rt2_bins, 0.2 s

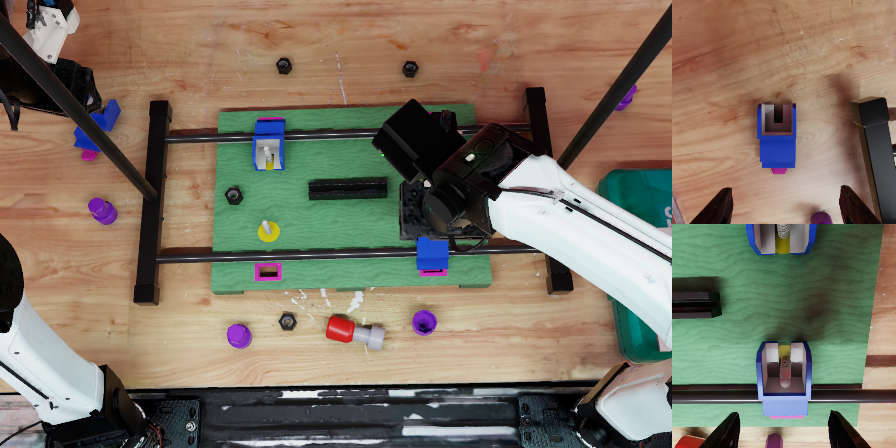R 246 -104 103, 17 1 -99, -1 -100 -1, 57. L 426 382 122, 29 -6 -96, -24 -97 -2, 65. Camera -7 3 846, 32 3 -95, -1 -100 -3

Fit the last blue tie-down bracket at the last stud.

0 128 128 128 128 128 128 100 141 130 109 128 135 126 77
